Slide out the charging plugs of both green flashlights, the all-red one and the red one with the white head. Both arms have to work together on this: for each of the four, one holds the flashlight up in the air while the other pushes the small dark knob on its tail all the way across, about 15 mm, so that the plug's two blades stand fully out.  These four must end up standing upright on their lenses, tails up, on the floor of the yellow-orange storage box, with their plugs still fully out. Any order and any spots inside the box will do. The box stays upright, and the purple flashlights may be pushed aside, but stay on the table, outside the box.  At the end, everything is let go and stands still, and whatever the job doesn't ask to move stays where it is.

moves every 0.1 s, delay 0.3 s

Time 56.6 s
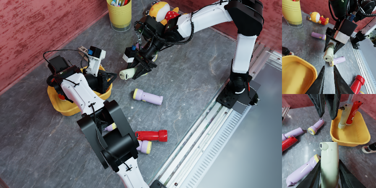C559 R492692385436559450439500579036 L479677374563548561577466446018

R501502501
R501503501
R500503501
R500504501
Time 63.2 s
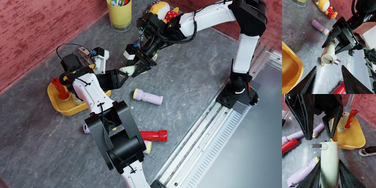C559 R492689385434556450438498579036 L486681375559556558577439481056

R500498499 L489488506487450471500
R500498499 L490486504491452470500
L492486502495459473500
L493486500497465476500
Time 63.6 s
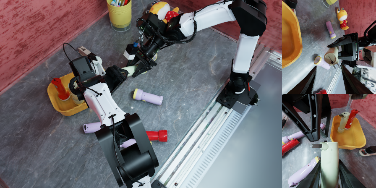C559 R492689385434556449438499578036 L486681374544559567558424529056

L494488500500474483500
L495490500501481488500
L496492501502488493500
L496493502502492496500
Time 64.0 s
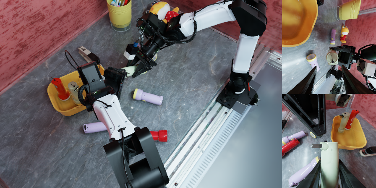C559 R492689385434555449438499578036 L486679373531557576523418552056

L496494502502495498500
L497495501502496500500
L497495501502497500500
L497495501503497501500
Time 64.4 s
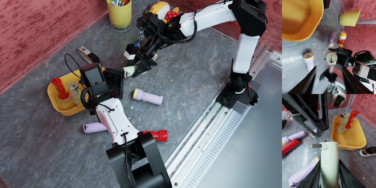C559 R492689385434555449438499578036 L486678373528556578511417555056

L498495500502498501500
L498497500
L499498500
hold
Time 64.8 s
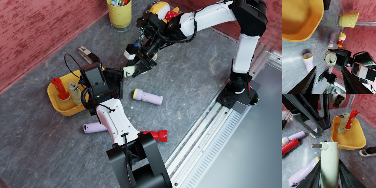C559 R492689385434555449438499578036 L485678373526555579509417555056

hold
hold
L503505509499502500500
L507510518498504500500
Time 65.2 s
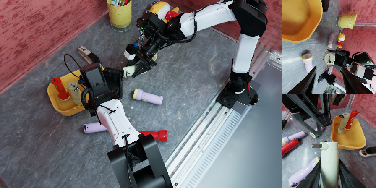C559 R492689385434555449438498578036 L485677373525554580510416554056

L508515524497505499500
L507518528497505499500
L504515523497504499500
L503511520498503500500
L500506514
L499505509
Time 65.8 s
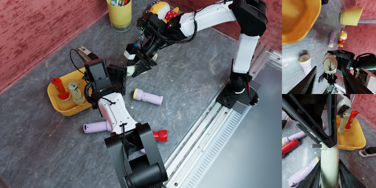C559 R492689385434555449438498578036 L488681379529556577511418556056

L498504506
L498504505
L498504505499501500460
L498504505499501500460
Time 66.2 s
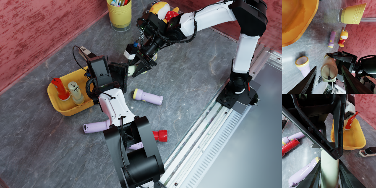C559 R492689385434555449438498578036 L489682382531557576512418556056

L498504504499501500462
L499503503500501500466
R500500497 L499503501499500500466
R500500496 L499503500499500500466
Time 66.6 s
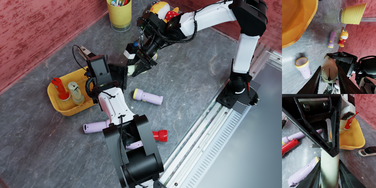C559 R492689385434555449438498579036 L489682383531557576512418556035

R500500496 L499503500
R500500496 L499503500
R501500496500499500526 L499503500
R501500496500499500526 L499503499
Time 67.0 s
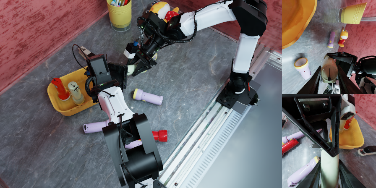C559 R492689386433555450439498579036 L489682383532557576512418556035

R501500496500498500524 L500502499
R501501504 L501497499
R500502508 L501493500
R500502507 L501493500
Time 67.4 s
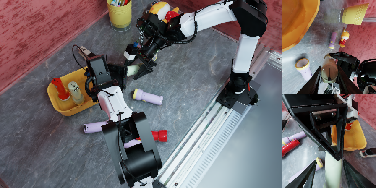C559 R492688383434555448437498577061 L488684383531558575512419558035

R500502506 L502493500
R504499509500503500500 L501493500
R509496510500504500500 L501493500
R515489517499510500500 L501493500
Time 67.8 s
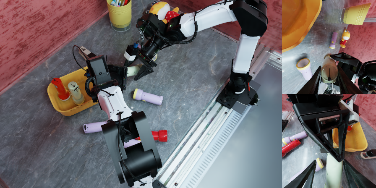C559 R492688383434554448436497577061 L488685383531559575512420558035

R521486521497515499500 L501494500
R524492506491522494500 L496496494500504508490
R523498491486527489500 L491499489498508517490
R520510464480529482500 L478489488497513529490
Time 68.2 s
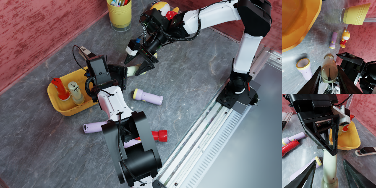C559 R494684387431553451440495580061 L488685383531559575512419558035

R516517445477530479500 L466479490498515538490
R512525436476532477483 L452469491497519546490
R510531437477534476483 L444469488495521550490
R507533439481534477490 L443479486490525551490
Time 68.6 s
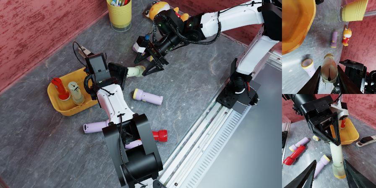C559 R502681380426553458457510590061 L487681382528563573530422555035

R506533439484532479500 L443494485484527551490
R505534444490527483500 L444516487478529547490
R504533449494522486500 L444528489474529544490
R498520466497518492500 L447536493474526536490
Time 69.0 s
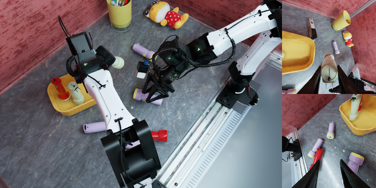C559 R507687352432562460479536591045 L470662382508567574574446541035

R494511478498514497500 L451538497476523530490
R492507494500512499500 L464537498480517521490
R492506501501510500500 L474535497484512513490
R493505503501507501500 L485529495488507507490
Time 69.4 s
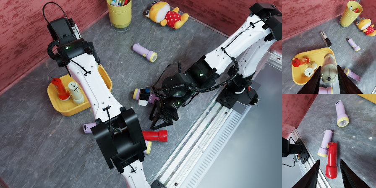C559 R512696333439570463495544590045 L453662383494578563597489523035

R494505503502506501500 L490523495491503503490
R495505502502505501500 L492519495493501501490
R495505502502504501500 L492518496494499500490
R496504501501503501500 L492518497495498499490
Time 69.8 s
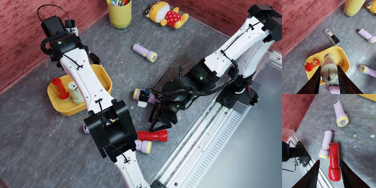C559 R511696332438570465501545589045 L447667384489582556599506510035

R496502501 L493519497495498499490
R497499500 L494517497495498499490
L497512498497499499490
L499505499
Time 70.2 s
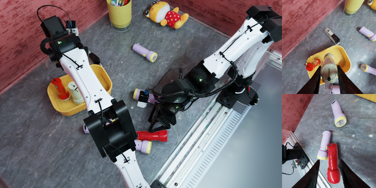C559 R510698333437571469504543590045 L446668384489583554599507509035

hold
hold
hold
hold
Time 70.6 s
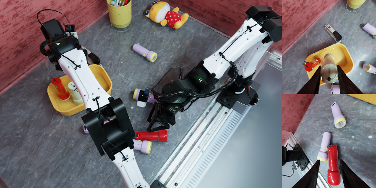C559 R510697333436570469504543590045 L445672383489585551599507510035

R506507501506498498500
R511513502512497496500
R507528496516495493500
R502541492518495491500
R498543494515496490500
R500538499512498491500
R500525503508499494500
R500520502506499495500
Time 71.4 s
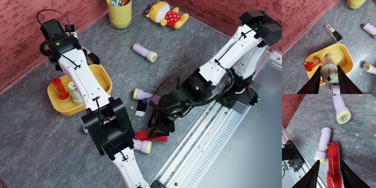C559 R510705329441577475502533594045 L445672383489585551599507510035

R502514503505499496500
R503508503504499497500
R504505504504498498500
R504504504503498499500
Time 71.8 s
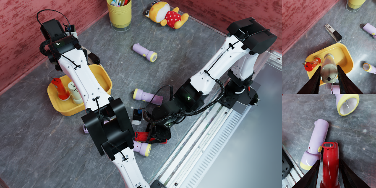C559 R509713328446581479504527596045 L445672383489585551599507510035

R504504504503499499500
R504504504503499498500
R504504504503499498500
R504504503
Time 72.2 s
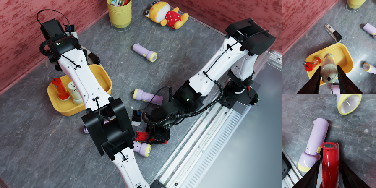C559 R509714328446582480503526597045 L445672383489585551599507510035

R502502502
R501501501
hold
hold
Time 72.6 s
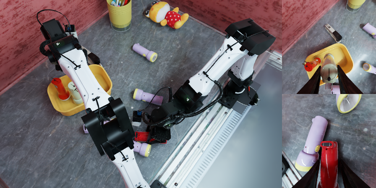C559 R509714328447583481503524597045 L445672383489585551599507510035

hold
R500500500500500500460 L500506501498500499490
R500500500500500500460 L501513502497500499490
R501502502500500500464 L501532504494500496490
R500501501500500500464 L500551507490501494490
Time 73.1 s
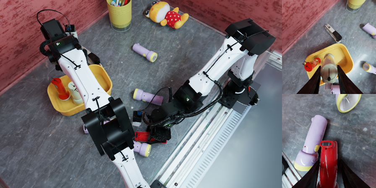C559 R509714328447583481502524597041 L445672383489585551599507510035

R499493504500501503464 L500560508489501494490
R497485507501501507490 L500558507489501494490
R498463518506500518490 L501539506493501496490
R499441528510500529490 L500526506495500498490
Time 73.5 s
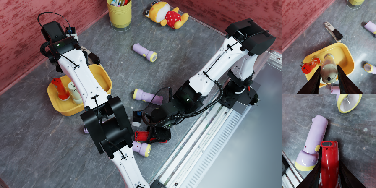C559 R509714328448583481502523597036 L444678384491587548599504510035

R504429537518499538490 L500519506497501499490
R504425540524499545490 L500518506497501499490
R507436544532501545490 L501515504
R508444548537505543490 L502513504
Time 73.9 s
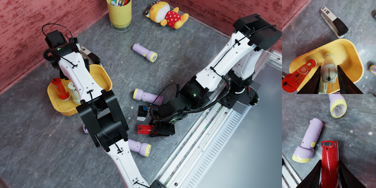C559 R512708335438578488499514599036 L444690385496591541600500510035

R507450547539510538490 L502513503497501499490
R506450545538513534490 L502513502497501499490
R503459537534514527490 L503513502497501499518
R501468530530514520490 L503513502497501499518
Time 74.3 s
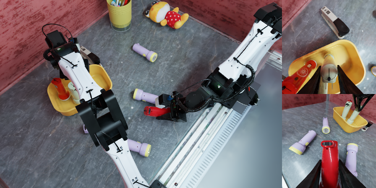C559 R518696347414551506494479598036 L444691385496591541600501509035

R497478520521511514490 L503506501498501500516
R496487512515509509490 L502495500500501500500
R497488507506506507490 L507472501506506502500
R498488505501504506490 L513454502510511503500
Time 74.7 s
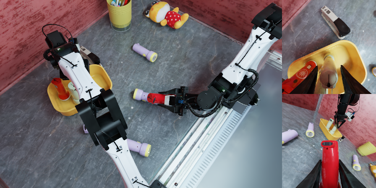C559 R519690357408526528509444582036 L443693386496591540600500509051

R499487503498502506490 L533448491512523500500
R499489502497502505490 L551442480514534498500
R499490501496502505490 L570452466513543493500
R500491501496501505490 L582465459513548489500
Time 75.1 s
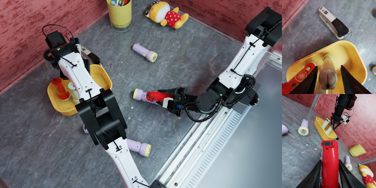C559 R518689359408520535514435574036 L445691387498590543600500503052

R500492501496501504490 L589480453512550485465
R500494501497501503490 L592487450512550482465
R500496501 L591485450515547480481
R501497501 L590481449517544477500
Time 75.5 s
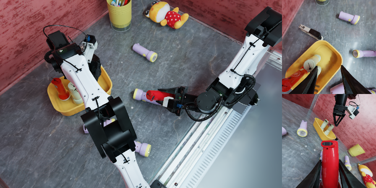C559 R518688359408518535516436575036 L462680378521584549594496466044

R501498500 L581478453516537477500
L571477458514531477500
L554479468511521481500
L541481474507514485500
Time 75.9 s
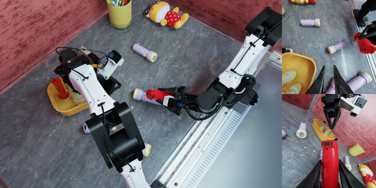C559 R518687360408517536518437575036 L485680365556572540568487428017

L527482481504508489500
L518482486503504493500
L514484488501502494500
L513485488500501495500
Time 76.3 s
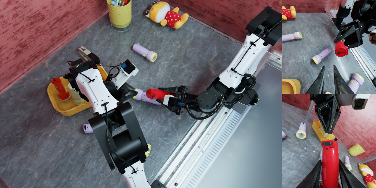C559 R518686360408517536519438576036 L499679358574559532549486414017

L512486488499501495500
L512486488499501495500
L510488490499500496500
L507493493498500497500
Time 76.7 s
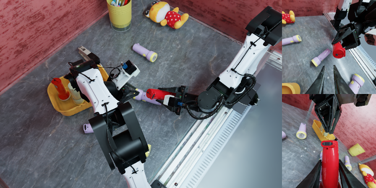C559 R518686360408517536519438576036 L500678357576557532546488412017

L504498496
hold
hold
L499502501
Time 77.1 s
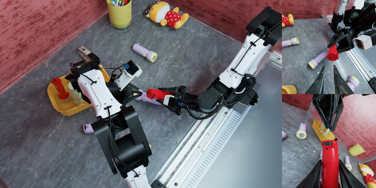C559 R518686360408517536518438576036 L503674354578555531545486412017

L499502501
L499502501
L499502501
L499502501
L499502501
L499502501
L499502501
L499501501
L499501501
L499501501
L499501501
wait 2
L505503503491496496500
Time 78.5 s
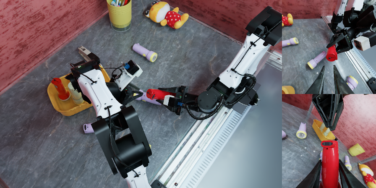C559 R518687360408517536518437576036 L503674354578554531545485412017

L512505504482493493500
L515507505483495494500
L515507505488498495500
L510506504493500498500
L507504504496501499500
L504502504
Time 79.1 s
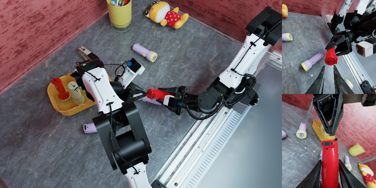C559 R518687360408517536518437576036 L507677355580554526547470417017

L501500503
hold
L499499501
hold
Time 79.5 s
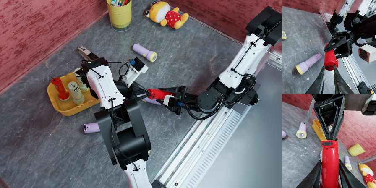C559 R518687360408517536518437576036 L510678356581554522545465418017

hold
L503501501500501500500
L506503502499502500500
L509507502499503499500
L510510503498504499500
R498498499 L512505494497502498500
R497496498 L515499485496500497500
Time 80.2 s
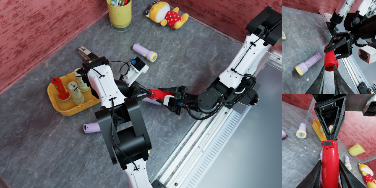C559 R519687360408517536518437576036 L510678356581554521545465418017

R496494496497499502490 L518492473493501495500
R496493497497499503490 L522484463490503492500
R495492498496500504490 L523480461489504491500
R495493500497500503490 L526477457487505489500
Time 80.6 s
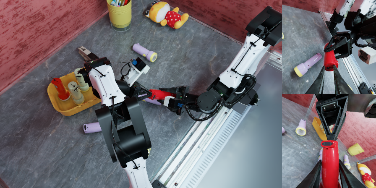C559 R519688360409518536516435574036 L511680356582554520545463418017

R495494503498502502490 L526478461488504489500
R496494505498503502490 L523481468489504490500
R496495506499503502490 L514488486495502494500
R496495507499503502490 L509493496499502496500
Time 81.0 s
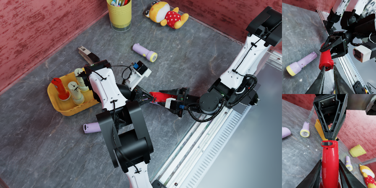C559 R519688358407518533514436576036 L513678351583553517543459419018

R497495507499504502490 L503494503501502498506
R497496507499504502490 L497495509504501500506
R498497505 L492493505503501500512
R499497500 L486491501503501500508
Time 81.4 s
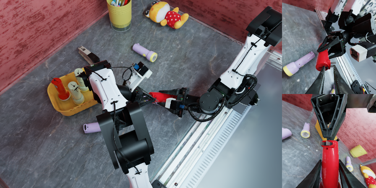C559 R519688358407518532515437576036 L513677350583553517542460419018

R499498498 L488494500495495499529
L489499501488488499525
L493503501478480498514
L494504502473474498500
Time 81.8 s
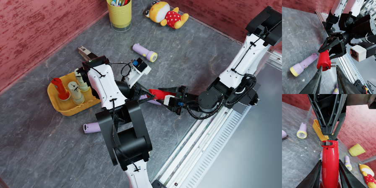C559 R518686360408517535518438576036 L511675353583553518542463417036

R500502500 L495503500469467497500
R500502500 L494499500468463496500
R500502500 L494496502468459494500
R500502500 L493496505468457493500
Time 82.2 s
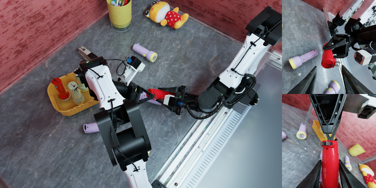C559 R518686360408516536519438576036 L509677354581555521554446435055

L492497505469455490500
L492496506470455488500
L492494506473456486500
L492493506475457485500
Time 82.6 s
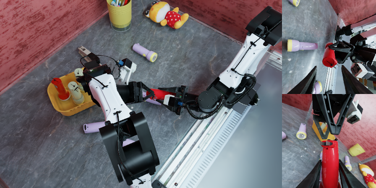C559 R518686360408516536519438576036 L509677353575559532566427480055

L493494504480462487500
L494494502484468488500
L495494502491477492500
L496495502495483495500
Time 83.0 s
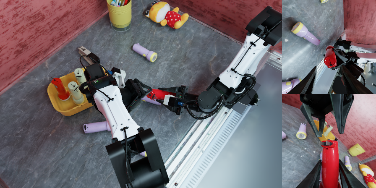C559 R518686360408516536519438576036 L508676353568560543552420530055

L496497502498490498500
L496497502501494501500
L496497502502497502500
L497498502503498503500
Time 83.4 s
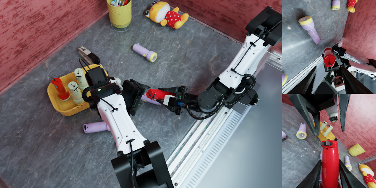C559 R518686360408516536519438576036 L508675352564559549535421551055

L497498501503498504500
L498498501503499503500
L498498501503500503500
hold
